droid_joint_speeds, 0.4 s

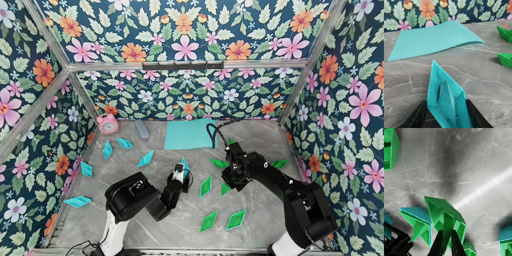R joints 24 95 63 -49 -9 71, 286 -153 84, 8 22 -97, -72 -66 -21, 10. L joints -45 120 34 65 -28 -10, 366 56 39, 92 -24 -32, -25 -97 -2, 49. Camera -85 -24 910, 65 4 -76, 2 -100 -3

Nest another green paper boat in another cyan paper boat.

[0.12, 0.40, 0.80, -0.44, -0.03, -0.30, 0.91, 0.03, 0.28, -0.15, 0.47, 0.32, 0.10, 0.49]
